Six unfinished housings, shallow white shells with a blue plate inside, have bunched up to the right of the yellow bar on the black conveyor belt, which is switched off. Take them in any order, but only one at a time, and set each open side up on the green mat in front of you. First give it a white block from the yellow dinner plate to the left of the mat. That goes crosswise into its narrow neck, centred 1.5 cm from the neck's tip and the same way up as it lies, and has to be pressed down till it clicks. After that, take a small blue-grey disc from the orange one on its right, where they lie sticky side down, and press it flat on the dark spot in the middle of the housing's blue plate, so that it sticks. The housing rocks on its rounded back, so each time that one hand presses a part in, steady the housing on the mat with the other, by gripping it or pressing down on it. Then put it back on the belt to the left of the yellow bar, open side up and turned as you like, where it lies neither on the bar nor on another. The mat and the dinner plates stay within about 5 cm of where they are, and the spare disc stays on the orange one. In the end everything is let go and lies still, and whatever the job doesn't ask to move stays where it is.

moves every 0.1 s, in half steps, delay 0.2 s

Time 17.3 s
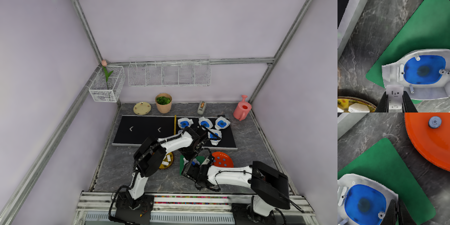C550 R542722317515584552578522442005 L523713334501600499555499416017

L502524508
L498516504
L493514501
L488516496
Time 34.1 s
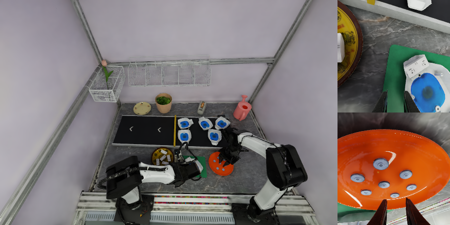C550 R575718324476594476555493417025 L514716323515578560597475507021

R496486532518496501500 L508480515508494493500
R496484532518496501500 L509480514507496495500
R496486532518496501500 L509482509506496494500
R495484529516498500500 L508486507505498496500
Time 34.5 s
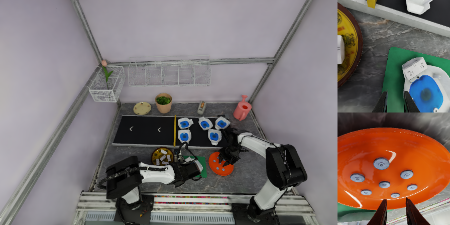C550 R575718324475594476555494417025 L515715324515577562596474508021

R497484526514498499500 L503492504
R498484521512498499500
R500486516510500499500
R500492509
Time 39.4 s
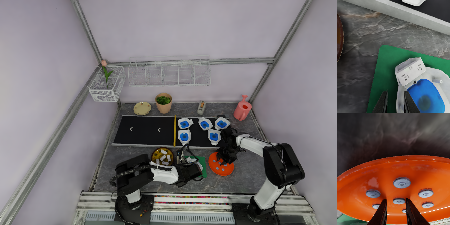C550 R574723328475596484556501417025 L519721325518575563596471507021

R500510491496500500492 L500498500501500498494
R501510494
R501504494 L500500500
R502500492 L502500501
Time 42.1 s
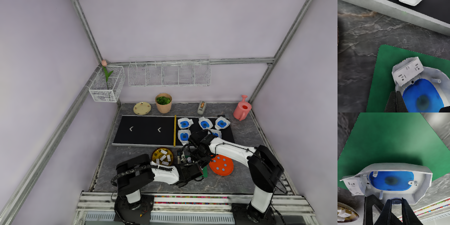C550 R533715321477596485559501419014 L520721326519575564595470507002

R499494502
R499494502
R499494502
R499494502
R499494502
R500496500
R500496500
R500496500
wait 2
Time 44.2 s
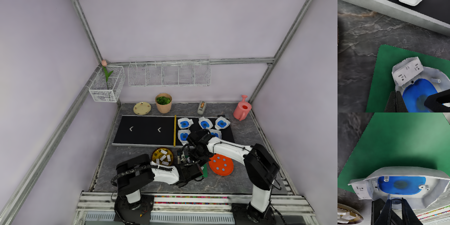C550 R531717323476596486559503419014 L520721326519575564595470507002

R515538490491500491500
R516540488491500491500
R517540486491500491500
R516538488491500491500
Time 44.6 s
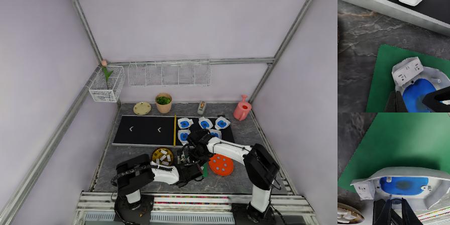C550 R531718323476596487559504419014 L520721326519575564595470507002

R517538489491500491500
R517536489491500491500
R516534488491500491500
R516534488491500491500
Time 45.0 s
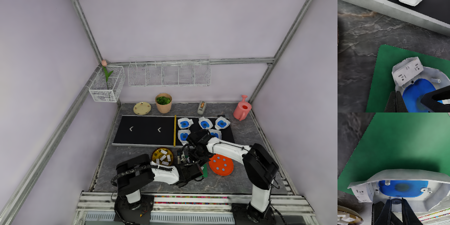C550 R531718323476596486559503419014 L520721326519575564595470507002

R516534488491500491500
R515530490492500493500
R510518494
R504508500
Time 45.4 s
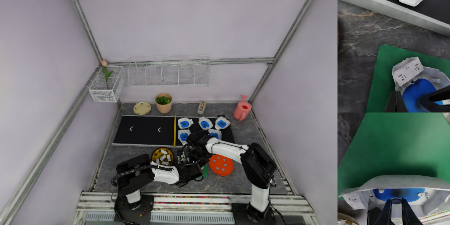C550 R532721322479596483559499419014 L520721326519575564595470508002

R505506498
R505506498
R505506498
R505502498
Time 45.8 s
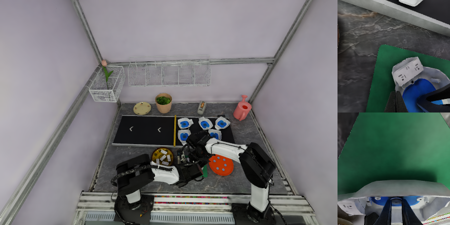C550 R532722322479596483559499419014 L520721326519575564595470508002

R504498497
R504498497
R504498497
R504500497
R504498497
R503498499
R504498497
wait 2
R514518491498500492500
R525536484494500485500
R528542481493500483500
R535550478493500480500
R535548478493500480500
R535548478492500482500
R521530486495500488500
R508512493498500495500
R504506497499500497500
R500500500500500500500
R500482500500500500518
R500464500500500500518
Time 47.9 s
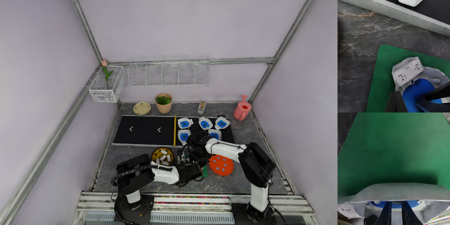C550 R532723322479596483559499419014 L520721326519575564595470507002

R496422503502500501511
R490382510506500506500
R488378518511492506500
R491392525515486506500
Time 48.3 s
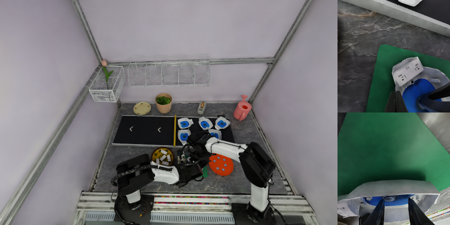C550 R534720321482596479559493419031 L520721326519575564595470507002

R499428556525466500500 L500498500
R504456586532450495500 L500494500
R496468641549430497496 L500464500
R491480677560414498500 L500432500
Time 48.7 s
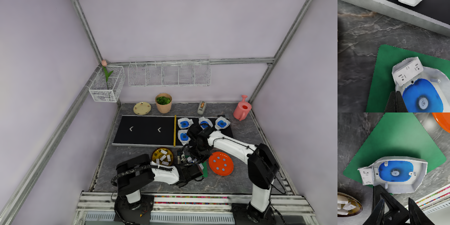C550 R534706326484597484565498424031 L520721326519575564595470507002

R488480698568406505495 L498396504
R485474708573404512500 L502364513503498495498
R481472690567416518500 L483378536507490490498
R478472672562426520500 L454410552509484491498
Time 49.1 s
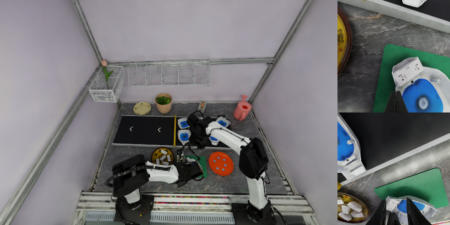C550 R536705350488599502588511454026 L518715324515578561597476507002

R470484627550446518500 L400450580507472495498
R462492591538462518500 L373466597507466495498
R459498555527476517500 L360470608508462493498
R456504535521484516500 L367464612512464491498
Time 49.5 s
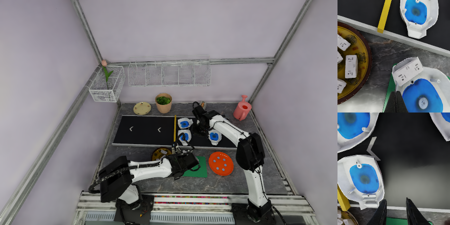C550 R541707371482597517597521484026 L508706332509578562595475517002

R459502526515490515500 L376462615515466490498
R463496523513492514500 L379460619517468489498
R462486525515494515500 L379458623521468491498
R463484523515494515500 L374458628523466492498
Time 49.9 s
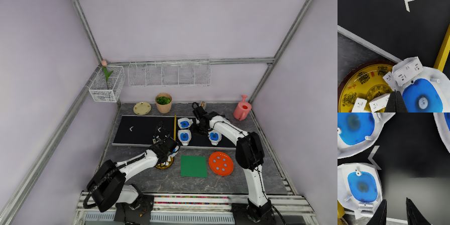C550 R540710374480596520597522491026 L481707347492580559588478542002

R464484521513494514500 L370460636522466494498
R464480521513494514500 L364452647523464494498
R463480523513494514500 L360442654527462496498
R463478523513496514500 L356440654530462500498
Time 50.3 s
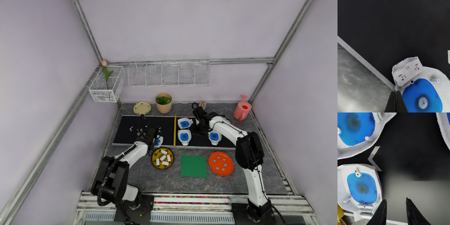C550 R540711374480596520597522492026 L456709361478582553576480562002

R466480520514496512500 L354444648528462504498
R473482517510496510500 L351448642525460504498
R478486511508498507500 L361448632524464506498
R487488507504498505500 L372450619524466506498
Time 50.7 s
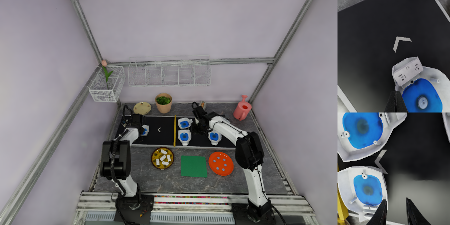C550 R538710376476595522596526493026 L432709379467582547559479578002

R494490506 L403464591521474507498
R500492504 L425476571521480507498
R501494503 L453488545517486507498
L468486535519488508498
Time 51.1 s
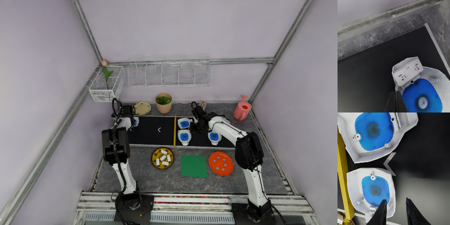C550 R535709377474593524596528495026 L415709394460580544548477585002

L474470536521490507498
L473456538525490509498
L474454536525492509498
L475454534523492508498
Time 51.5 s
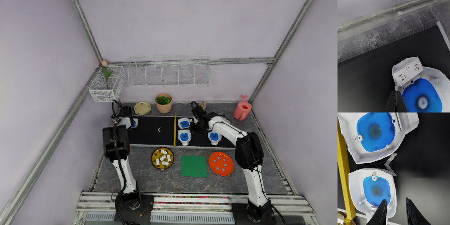C550 R535708377473593525596529495026 L413714395460582541546479586002

L476456532522492510498
L476456532522492510498
L478458529520492509498
L480464524517494507498
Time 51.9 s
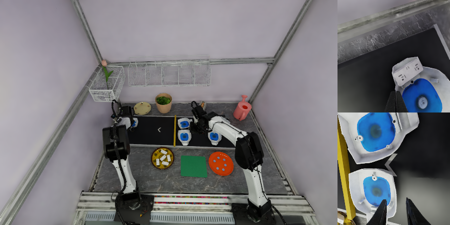C550 R535708377473593525596529495026 L413713396459581543546477586002

L488470518512496504498
L493474512508498502498
L499480511
L501488503
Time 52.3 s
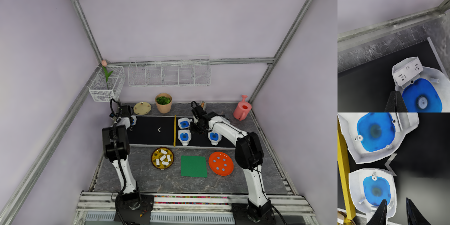C550 R535708377473593525596529495026 L410711398456577546544473586002

L503494499
L503496499
L503494499
L503496499
L503496499
L503496499
L503496499
L503496499
hold
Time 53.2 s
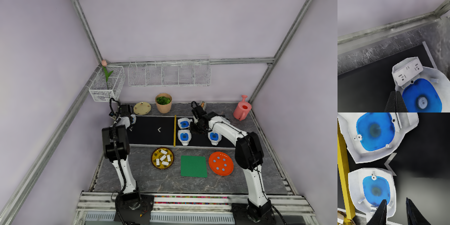C550 R535708377473593524596528495026 L410709399455576548544472586002

hold
hold
hold
hold
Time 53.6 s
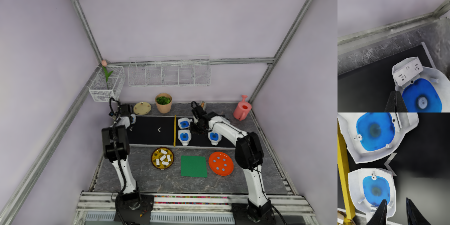C550 R535708377473593524596528495026 L410709399455576548544472586002

hold
R494508503502498501500 L501510503
R488520509502494501500 L500518504502504496498
R487530507502494501500 L501534503
R486540504 L500550500
R487548502 L498556495496502498498
